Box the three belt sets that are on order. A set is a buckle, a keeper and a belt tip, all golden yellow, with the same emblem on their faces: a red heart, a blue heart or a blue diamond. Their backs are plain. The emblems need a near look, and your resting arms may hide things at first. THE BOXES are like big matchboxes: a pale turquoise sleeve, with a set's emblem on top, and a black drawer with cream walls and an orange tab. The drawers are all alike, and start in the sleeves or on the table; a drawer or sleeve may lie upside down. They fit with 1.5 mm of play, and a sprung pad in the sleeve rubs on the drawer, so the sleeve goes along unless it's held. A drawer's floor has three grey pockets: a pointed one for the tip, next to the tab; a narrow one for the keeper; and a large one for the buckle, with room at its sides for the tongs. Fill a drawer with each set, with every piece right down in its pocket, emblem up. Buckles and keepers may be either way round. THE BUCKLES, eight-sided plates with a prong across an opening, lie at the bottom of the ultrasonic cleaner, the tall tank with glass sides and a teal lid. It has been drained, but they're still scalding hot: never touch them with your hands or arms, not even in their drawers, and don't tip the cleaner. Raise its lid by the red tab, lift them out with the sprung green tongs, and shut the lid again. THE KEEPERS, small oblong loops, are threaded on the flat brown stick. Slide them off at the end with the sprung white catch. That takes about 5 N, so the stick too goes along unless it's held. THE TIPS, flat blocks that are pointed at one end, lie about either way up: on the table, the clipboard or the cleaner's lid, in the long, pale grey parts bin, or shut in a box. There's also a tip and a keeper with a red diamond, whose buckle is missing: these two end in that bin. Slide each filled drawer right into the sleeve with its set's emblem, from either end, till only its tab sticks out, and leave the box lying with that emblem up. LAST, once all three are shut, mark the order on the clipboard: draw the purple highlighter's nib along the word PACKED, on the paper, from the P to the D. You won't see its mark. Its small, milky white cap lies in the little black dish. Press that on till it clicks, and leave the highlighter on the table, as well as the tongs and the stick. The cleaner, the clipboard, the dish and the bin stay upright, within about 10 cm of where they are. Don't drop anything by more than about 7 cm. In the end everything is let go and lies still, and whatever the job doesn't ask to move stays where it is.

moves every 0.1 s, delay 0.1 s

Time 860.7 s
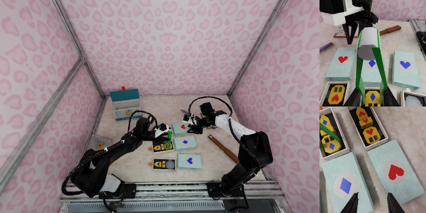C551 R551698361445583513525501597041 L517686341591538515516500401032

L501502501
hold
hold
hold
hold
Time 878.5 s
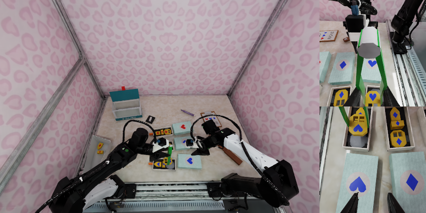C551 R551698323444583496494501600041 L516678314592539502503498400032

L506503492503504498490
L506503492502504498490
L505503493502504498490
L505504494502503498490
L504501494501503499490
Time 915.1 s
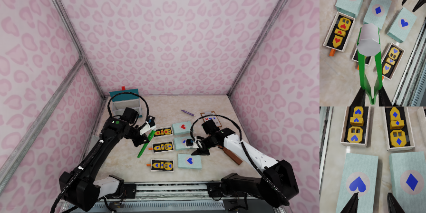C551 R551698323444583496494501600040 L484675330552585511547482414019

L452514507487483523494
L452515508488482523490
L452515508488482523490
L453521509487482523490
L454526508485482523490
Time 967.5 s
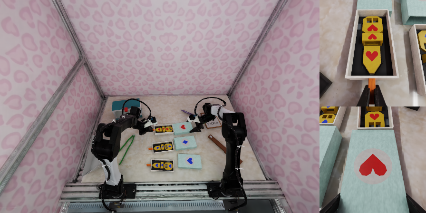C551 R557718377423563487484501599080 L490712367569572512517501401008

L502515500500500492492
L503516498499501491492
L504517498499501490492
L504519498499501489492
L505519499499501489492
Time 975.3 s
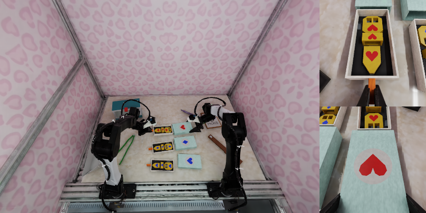C551 R556718377423562487484501599080 L488714366568573511516500401008

L506505501
L505505500
L503505500
L502501500
L502497500
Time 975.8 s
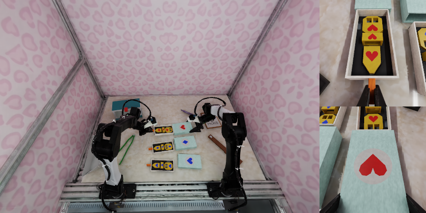C551 R556718377423563487484501599080 L489713366568572511516500401008

L502497500
L502497500
L502497500
L502497500
L504498501
L505499501
L506500501501501498492
L507501502
L506506503503501495492
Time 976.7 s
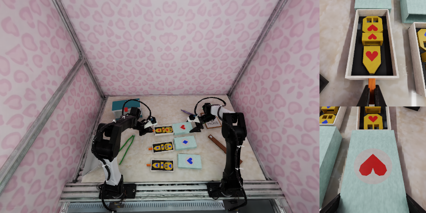C551 R556718377423563487484501599080 L489714366568573511517499401008

L506510503503501492492
L505513503503500491492
L504512502502500491492
L503512501501500491492
R498500499 L504512501502501491492
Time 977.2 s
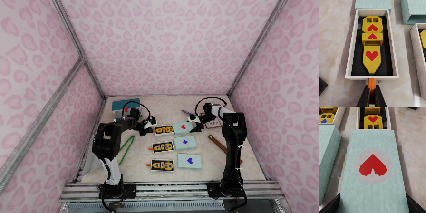C551 R557718377423563488485501599080 L490715367571569513517501401008

R498500499 L504513501502501491492
R498500499 L504513502502501491492
R498500499 L504511502502500492492
L504509501502500494492
R498500499 L504506501502500496492
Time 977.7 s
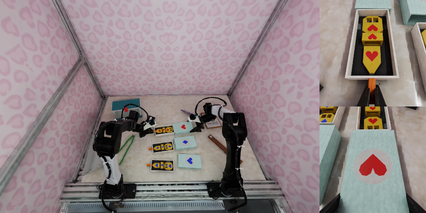C551 R557718377423563488485501599080 L490718367576563513517500401008

R498500499 L504505501501500496492
R498500499 L504505501501500497492
L504505501501500497492
R498500499 L503504501
R498500499 L503503501
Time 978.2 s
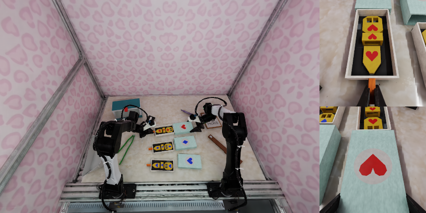C551 R558718377423563488485501599080 L490719367577562514517500401008

R498500499 L503503501
L503503501
L503503501
L503502501
L503502501
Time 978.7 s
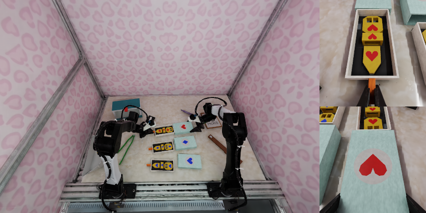C551 R558718377423563488485500599080 L490719367578562514517501401008

L503502501
L503502501
L503502501
L503502501
L503502501
L503502501
L503502501
R498500499 L499502500
L495502500
L492502499
L488502498
L490498497500501503492
L492493495499502506492
L494487495498501511492
R503500500 L493481498498501516492
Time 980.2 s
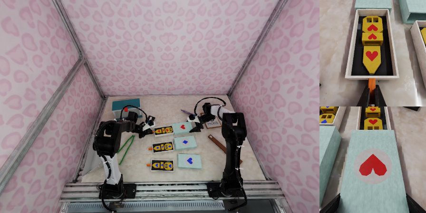C551 R556718377423563487484500599080 L489719366577562513517499401008

R504500500 L493483498500500515492
R504500500 L493488498501500511492
R503500500 L493493497501500507492
R503500500 L493495498500500506492
R503500500 L493495499501500506492
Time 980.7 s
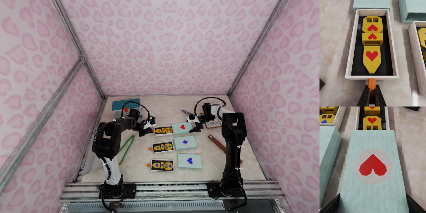C551 R556718377423563487484500599080 L489716366572569510516499401008

R503500500 L492495501502500505492
R502500500 L493495501502500504492
L495495502502500503492
L496497502
L497499501
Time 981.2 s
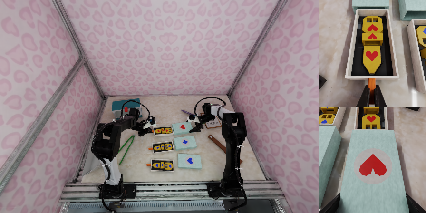C551 R556718377423563487484500599080 L488715366569572510515500401008

L498501501
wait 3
L503501501
L505501502
L506501503
L506502505501499500492
L506503504
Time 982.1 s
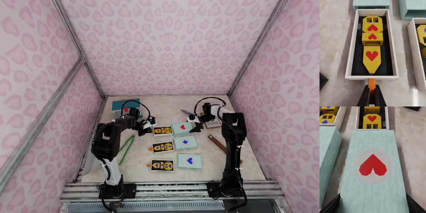C551 R556718377423563487483500599080 L488714366568572511515501401008

L505503503
L503499503
L502495502
L502495502
L502496501
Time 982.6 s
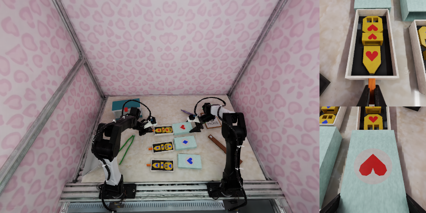C551 R556718377423563487484500599080 L489714367568572512515502401008

L502498500
L502498499
L503499499
L504501500499499499492
L505502500
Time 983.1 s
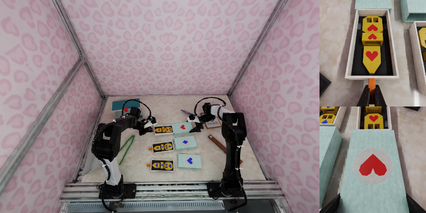C551 R556718377423563487484500599080 L489713367568572512516501401008

L505503501500499498492
L504507502501500495492
L504511503502500492492
L503515502502500490492
L504514500500500491492
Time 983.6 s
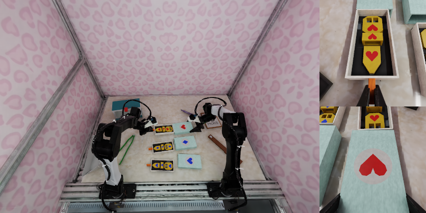C551 R557718377423563488485500599080 L490714368569571514516503401008

R498501499 L504515498499500490492
L505516498498501490492
R498500499 L505518498498501489492
L505519499498501489492
R498500498 L506516498499501490492
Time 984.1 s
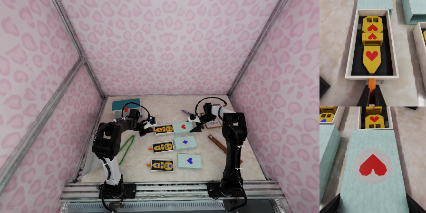C551 R557718377423563488485500599080 L490716368573567515517504401008

R498500498 L505513498499501492492
R498500498 L505511498499500494492
R499500499 L504510498498500494492
R499500499 L504510498498500495492
R499500499 L503509499498500495492
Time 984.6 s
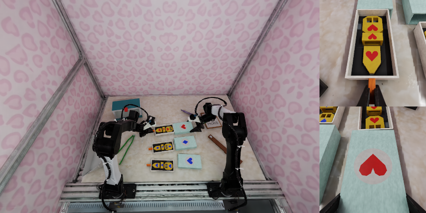C551 R557718377423563488485500599080 L490718368576564515517504401008

L504508499498500496492
R499500499 L503505499
L503503500
R498500499 L502502500
R498500499 L502501500
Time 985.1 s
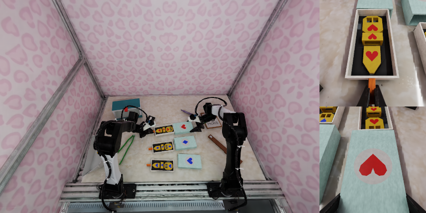C551 R558718378423563488485500599080 L490720368578560515518501402008

R498500498
R498500498
R498500499
R498500499
R498500498
R498500499 L497501499
R498500499 L493501499
R498500499 L490501498
L486501497
L487496496500501504492
L489492494498501508492
R502500500 L491485495498501513492
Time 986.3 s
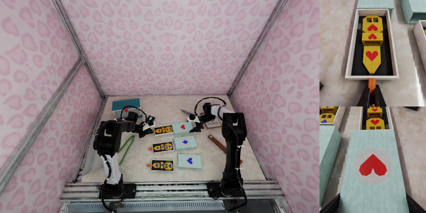C551 R556718377423563487484500599080 L489720367578561514517501402008

R505500502 L492478497498501517492
R505500502 L492481496500501515492
R505500502 L492486496500501511492
R504500502 L491491495500501506492
R504500502 L492492495500501505492
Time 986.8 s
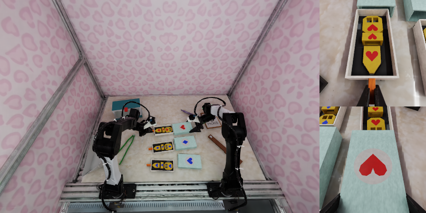C551 R556718377423563487484501599080 L489717367571570512517500401008

R503500502 L492492496500501504492
R503501502 L492492496500501504492
R503501502 L492493496500501504492
R503501502 L493495497
R503502502 L495496498
